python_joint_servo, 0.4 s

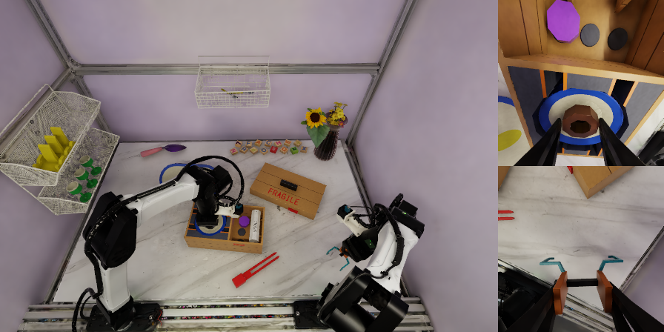R joints -44 66 50 -69 -16 -75, 167 -392 127, 23 15 -96, 52 -85 -1, 63. L joints -41 112 88 -66 0 50, 281 61 87, 2 0 -100, -100 1 -2, 48. Camera -125 -61 881, 63 -2 -77, -2 -100 0
right.servo_j([-0.773, 1.144, 0.871, -1.213, -0.273, -1.302])
right.gripper.move(0.063)
left.servo_j([-0.710, 1.962, 1.542, -1.147, -0.007, 0.870])
left.gripper.move(0.048)

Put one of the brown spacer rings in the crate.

right.servo_j([-0.773, 1.144, 0.871, -1.213, -0.273, -1.303])
right.gripper.move(0.060)
left.servo_j([-0.708, 1.945, 1.586, -1.223, 0.003, 0.865])
left.gripper.move(0.034)
